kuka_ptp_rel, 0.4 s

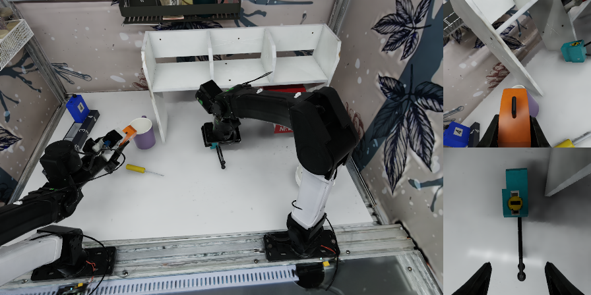R joints 36 97 73 -47 7 29, 317 -99 103, 32 9 -94, 14 -99 -5, 61. L joints -13 51 9 34 16 38, 294 191 170, 87 -47 -16, -47 -67 -57, 28. Camera -227 -69 712, 65 -5 -76, -8 -100 -1

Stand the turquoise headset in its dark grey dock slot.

R: PTP_REL {A1 0.60, A2 0.79, A3 -4.82, A4 9.97, A5 3.60, A6 -2.50}
R: GRIP(59.6)
L: PTP_REL {A1 11.08, A2 5.27, A3 1.79, A4 0.28, A5 5.28, A6 -6.34}
L: GRIP(0.0)
